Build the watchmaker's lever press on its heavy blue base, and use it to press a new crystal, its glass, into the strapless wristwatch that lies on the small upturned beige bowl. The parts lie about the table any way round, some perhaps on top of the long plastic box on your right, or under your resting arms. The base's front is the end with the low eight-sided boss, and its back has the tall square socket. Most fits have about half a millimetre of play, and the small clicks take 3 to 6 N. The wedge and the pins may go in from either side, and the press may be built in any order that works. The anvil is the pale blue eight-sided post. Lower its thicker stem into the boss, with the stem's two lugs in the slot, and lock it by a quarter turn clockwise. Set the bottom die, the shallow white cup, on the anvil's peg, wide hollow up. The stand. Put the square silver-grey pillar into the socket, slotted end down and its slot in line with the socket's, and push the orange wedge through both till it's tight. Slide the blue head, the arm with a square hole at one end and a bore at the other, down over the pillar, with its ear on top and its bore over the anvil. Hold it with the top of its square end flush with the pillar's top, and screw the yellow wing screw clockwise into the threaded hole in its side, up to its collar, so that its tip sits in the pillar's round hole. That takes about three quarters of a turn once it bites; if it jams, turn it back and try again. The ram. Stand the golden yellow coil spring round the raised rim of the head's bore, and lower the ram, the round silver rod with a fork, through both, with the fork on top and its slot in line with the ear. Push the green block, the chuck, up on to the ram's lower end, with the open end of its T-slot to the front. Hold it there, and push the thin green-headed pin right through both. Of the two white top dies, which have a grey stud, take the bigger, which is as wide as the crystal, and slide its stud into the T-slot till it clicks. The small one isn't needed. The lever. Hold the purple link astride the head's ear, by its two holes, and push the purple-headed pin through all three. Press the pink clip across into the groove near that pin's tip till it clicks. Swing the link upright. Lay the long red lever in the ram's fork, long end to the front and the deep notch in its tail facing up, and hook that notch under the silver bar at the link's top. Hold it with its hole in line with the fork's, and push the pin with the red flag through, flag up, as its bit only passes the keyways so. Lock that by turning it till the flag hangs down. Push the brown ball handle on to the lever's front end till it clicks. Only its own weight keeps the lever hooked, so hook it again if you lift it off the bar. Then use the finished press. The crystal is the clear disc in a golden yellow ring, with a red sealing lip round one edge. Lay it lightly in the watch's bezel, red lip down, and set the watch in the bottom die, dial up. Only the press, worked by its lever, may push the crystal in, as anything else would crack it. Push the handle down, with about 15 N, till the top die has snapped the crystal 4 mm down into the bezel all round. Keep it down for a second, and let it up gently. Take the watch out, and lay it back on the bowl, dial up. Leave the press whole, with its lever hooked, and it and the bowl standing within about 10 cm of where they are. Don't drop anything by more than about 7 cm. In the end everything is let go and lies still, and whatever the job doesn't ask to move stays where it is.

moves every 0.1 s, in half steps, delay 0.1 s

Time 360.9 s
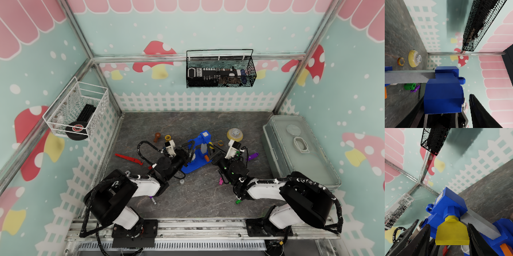C551 R523670359452497588551580530049 L503670360566495575496400497053

R527520446498498487500 L451528473495488509500
R521526449497492480500 L450542469486490514500
R510532460497486472500 L454554473478492523500
R506538470495482465500 L457572476467498532500
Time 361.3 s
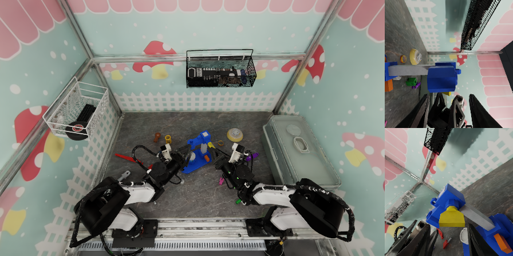C551 R526670353450497587552579532049 L498669354566494574495400496053

R504546470493478461500 L458592474454502542500
R511550469493474455500 L450608469446506548500
R512554467492470451500 L444616460439508552500
R515556464492466448500 L440610456439512552500
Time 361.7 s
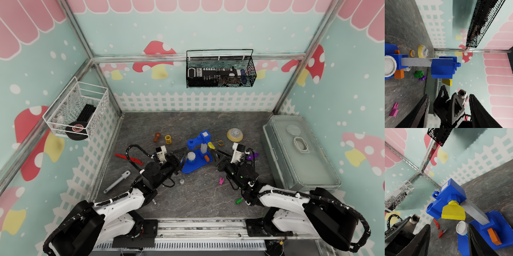C551 R527670351444502583557573537049 L494669349569503572501400504053

R515558464492462445500 L438600452440514551500
R516556466493460444500 L435596449442514549486
R516546468496460446500 L432596444443516548486
R516536471496458449500 L429596441443518545492
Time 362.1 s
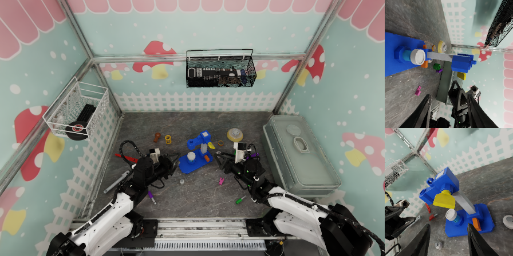C551 R531673348435516575566561544049 L486674345571527565517404521047

R516534471497458451500 L428590437444518544500
R521534473497458451490 L428586434446518542500
R523536473497458451490 L428580431446520542500
R528534474497458453493 L426580432446520542500
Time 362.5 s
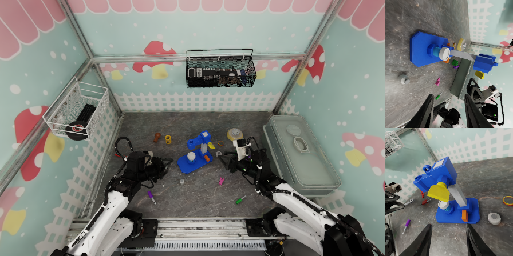C551 R536675348430532563570544556043 L475680340568551552536415538039

R529534475497458453500 L426578430446520542500
R529540475495458453500 L426576427446520539500
R529540475495458453500 L426572424446520539500
R532538475495458453500 L428564425447518538500
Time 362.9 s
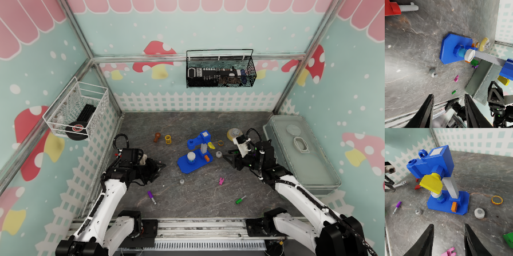C551 R542676349429546553569528567039 L464688336561571536551430551039

R533536477495458453500 L429564424447518538500
R536534477495460453500 L429564424446518539500
R538534478493460455500 L428562425444516541500
R539536476492460456500 L430560425442516541500
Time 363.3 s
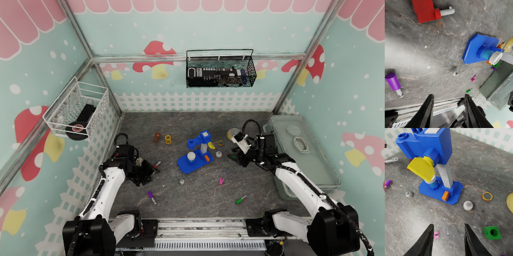C551 R548679352434561543562513577039 L456695332552583519563448558039

R542536479490462455500 L433556425442516541500
R542536479492462454500 L440556426442514541500
R546534481493464452500 L446552426442514541500
R548534482492464451500 L457548429443514537500
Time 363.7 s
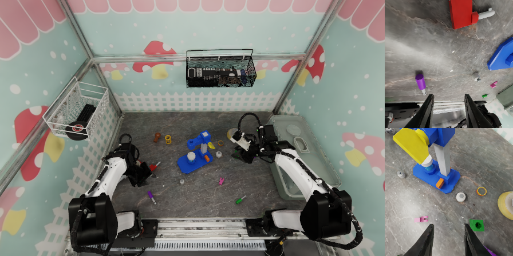C551 R553681354441574533551501586039 L449704328540592501572468562039

R550534482490466452500 L466542431446514534500
R551534485489466451500 L476532435451512528500
R552534483489466451500 L480522437455510524500
R552532483489466451500 L480510442462506519500
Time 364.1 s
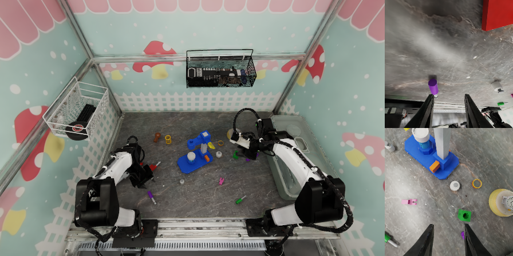C551 R559684357454585527537491593039 L448711326530594484578485560039

R552530483489466451500 L479502447468504516500
R552530483488466452500 L478498448472502515500
R549530483486466451500 L478496448472502515500
R548530482486466451500 L480496448473502513500
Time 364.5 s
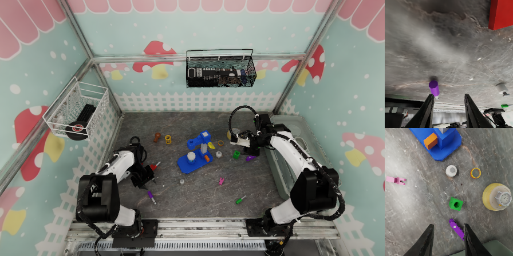C551 R565686360468592523523484596039 L448712325528594481579488560039

R546530481487466449500 L480496448472502512500
R545528482487464449500 L482496450473502511500
R542528482487464449500 L488496455476502508500
R542528485487464449500 L492494462482500505500
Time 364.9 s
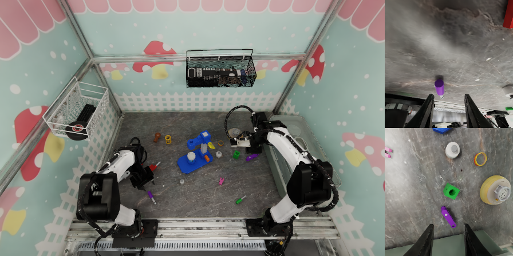C551 R572689363488597520504480598039 L446713323523594476580495560039

R542528485487466449500 L495492470486500503500
R539526488487466449500 L498494479492500500500
R538524489487466449500 L500496489
R535524489489466451500 L501498496
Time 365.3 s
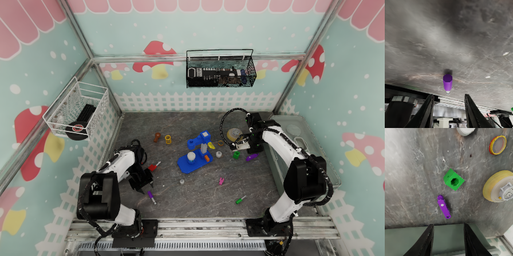C551 R577693365506598519485482597039 L445712319521593470581500559039

R531524488489468454500
R525520485489474462500
R524526478486478465500
R523532473484480465500
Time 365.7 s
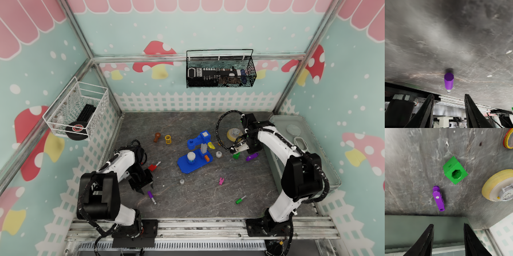C551 R580694367520595522470484594039 L445712318521593469581501559039

R521532470482482469500
R515532467481484474500
R512530464481486476500
R510528463483488481500
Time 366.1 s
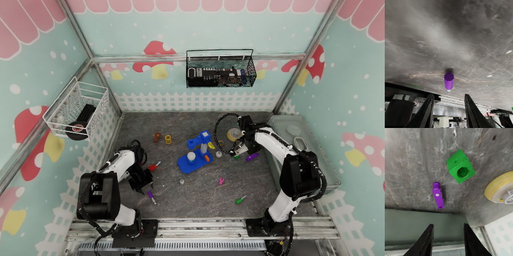C551 R581697368528593523463488592039 L445712318521593469581501559039

R510524463481490485500
R511520466483492486500
R511516466483494489500
R511516466483494489500
